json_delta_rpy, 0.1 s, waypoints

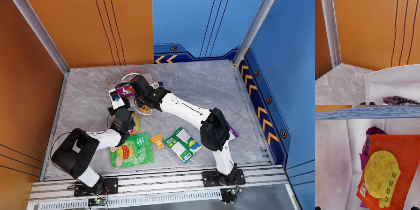R 418 92 202, 70 34 -63, -59 -22 -78, 86. L 385 207 217, 90 43 5, 43 -90 0, 3. Camera -125 19 954, 51 -3 -86, -7 -100 -1

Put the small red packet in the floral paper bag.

{"right": {"position": {"x": 6.8, "y": 1.7, "z": -12.0}, "rotation": {"roll": -1.0, "pitch": -0.4, "yaw": 0.4}, "grip": 0.91}, "left": {"position": {"x": -0.3, "y": 0.5, "z": 0.4}, "rotation": {"roll": -0.2, "pitch": -0.2, "yaw": 0.2}, "grip": 0.00}}
